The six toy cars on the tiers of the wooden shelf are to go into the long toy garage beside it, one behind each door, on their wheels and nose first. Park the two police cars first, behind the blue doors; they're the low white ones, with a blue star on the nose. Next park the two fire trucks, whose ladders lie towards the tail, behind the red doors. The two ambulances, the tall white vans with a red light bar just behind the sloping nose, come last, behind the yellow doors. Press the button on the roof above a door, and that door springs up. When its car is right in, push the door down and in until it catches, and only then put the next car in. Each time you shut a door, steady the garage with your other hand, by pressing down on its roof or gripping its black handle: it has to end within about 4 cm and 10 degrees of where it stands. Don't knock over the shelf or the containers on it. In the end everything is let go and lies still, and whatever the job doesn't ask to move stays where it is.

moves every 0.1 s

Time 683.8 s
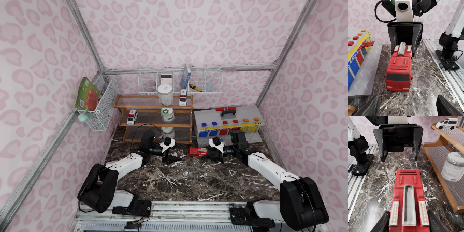C547 R530672345406530514515502599041 L501669344598516493493498400067

R520505507502514501490 L481502514495489505460
R525509511503520501490 L489505512494484508460
R532510515503525501490 L493506516493479510460
R533507520505528501490 L495508523492474511472
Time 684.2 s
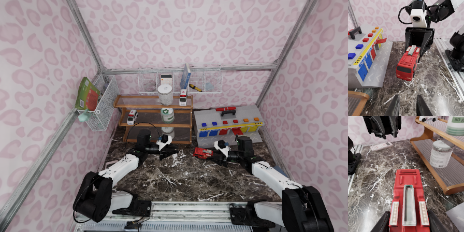C547 R538678346410531531534504594041 L498666348598521506506499400009

R534504524506529501490 L496509527491472512482
R534504525507529501490 L497508529491471512500
R536504526507530501490 L496505530492470511500
R536502526507530501490 L494502532494470511500
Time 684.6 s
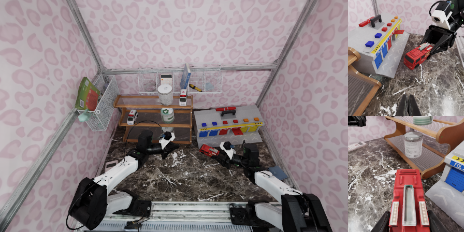C547 R548685350422532554558504581041 L498667353591531526529496404000

R538504525507530500490 L493502531494470511500
R539504526507531500490 L492503531494470511500
R540503525508531500490 L492506531493470512500
R541503525508532500490 L491510531493470512500
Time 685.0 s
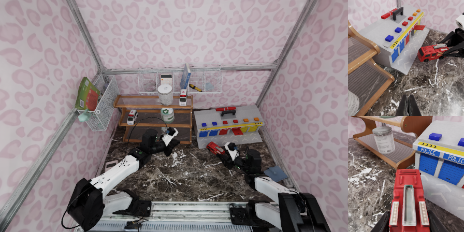C547 R558691355440533573578502562041 L499665360580540545550497414000

R541501525508532501490 L494509527494473511500
R541499525509532501490 L498510524494477511500
R541498524510531501490 L496511517496483508500
R541497522510531500490 L492509514498488506500
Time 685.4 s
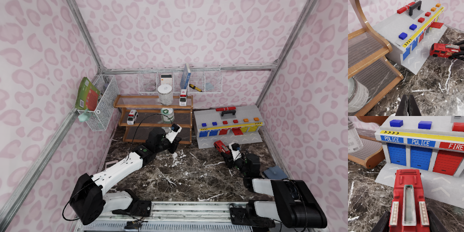C547 R568698360464534587592502538041 L501665364569546556564499423000

R537498521509528500490 L490510510498492504500
R531497519509524500490 L492509508498494503500
R531493524510517499490 L494508507498495502500
R534488529510512498490 L495507506498496502500
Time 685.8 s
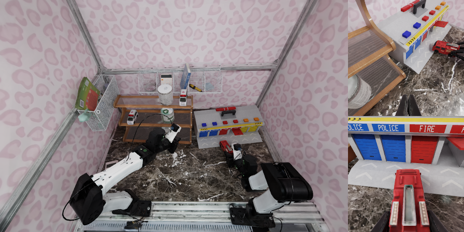C547 R576705364481537591598501520041 L500665364567547557566499425000

R539484530510508499490 L495507506499496502500
R539482529509505499490 L496507505499497502500
R529486521507501498490 L497506504499498502500
R520490515505499498490 L499505502
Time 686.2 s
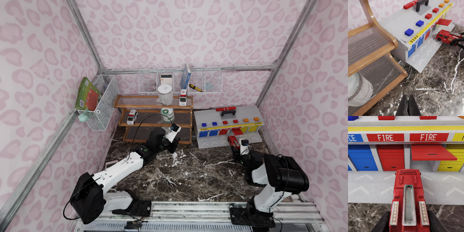C547 R589703371490533594599500511041 L499667365565549558567500426000

R515492512504498498490 L499502501
R515494510503499499490
R513494509503500499490
R511494508503500499490
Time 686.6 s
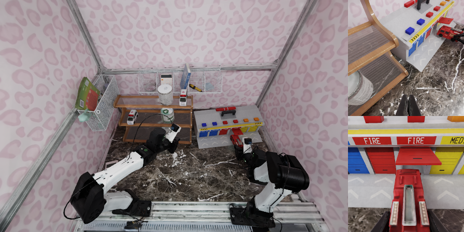C547 R594703373490532594599500510041 L499667365564550559568500426000

R509494508503500498490
R510494508503500498490
R506495504503501499490
R503496500
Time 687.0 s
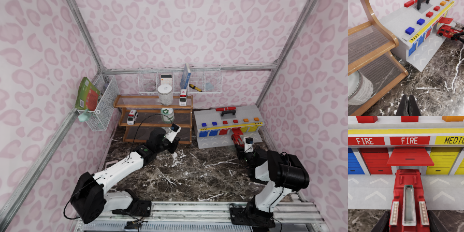C547 R596703374491532594600500509041 L499667365564550558568500426000

R500496499503501500490
R500496499
R501495500503501500490
R502494501503501500490
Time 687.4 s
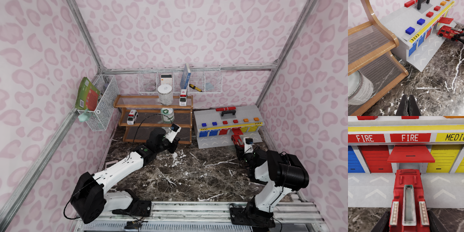C547 R596704373491533594600501509041 L499667365564550559568500426000

R502493501503501500490
R501493501503501499490
R501494501503501499490
R501494501
R502496501
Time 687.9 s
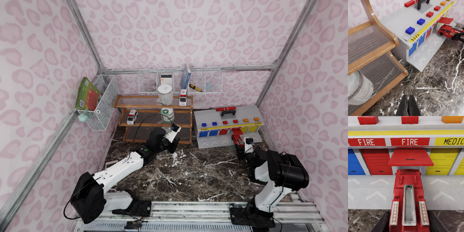C547 R596703373491531595600500509041 L499667365564550559568500426000

R502498501
hold
hold
hold
